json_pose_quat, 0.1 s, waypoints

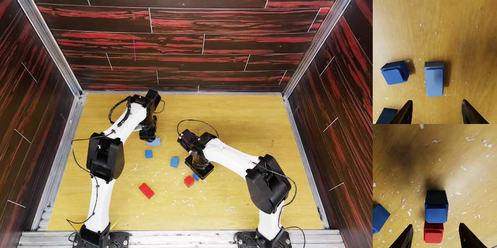R 261 -61 69, -1 1 -100, -73 -68 0, 58. L 433 150 79, 4 0 -100, 100 -1 4, 55. Camera -82 14 970, 54 -3 -84, -1 -100 3
{"right": {"position": [0.261, -0.061, 0.069], "rotation": [0.001, -0.916, 0.400, 0.006], "gripper": 0.058}, "left": {"position": [0.433, 0.150, 0.079], "rotation": [0.016, 0.712, 0.702, 0.013], "gripper": 0.055}}

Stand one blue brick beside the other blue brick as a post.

{"right": {"rotation": [-0.002, -0.916, 0.401, 0.005], "gripper": 0.057}, "left": {"position": [0.423, 0.146, 0.069], "rotation": [-0.007, 0.707, 0.707, -0.002]}}
